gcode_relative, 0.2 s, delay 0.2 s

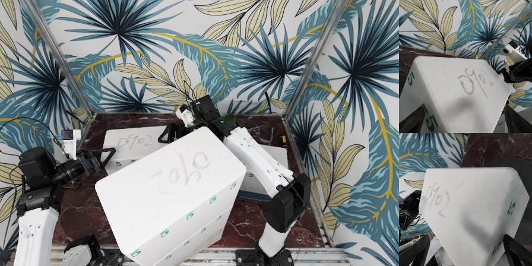R 319 35 300, 13 79 -60, 32 -61 -73, 94. L 273 247 310, 75 -63 -20, -42 -68 59, 94. Camera -109 -55 877, 63 -1 -78, 0 -100 2

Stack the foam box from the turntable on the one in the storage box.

T1 G91 G1 X-0.9 Y-20.1 Z26.3 A1.6 B-0.5 C-2.5 S93.8
T2 G91 G1 X5.8 Y-20.4 Z27.0 A-0.5 B-1.9 C-1.3 S93.8
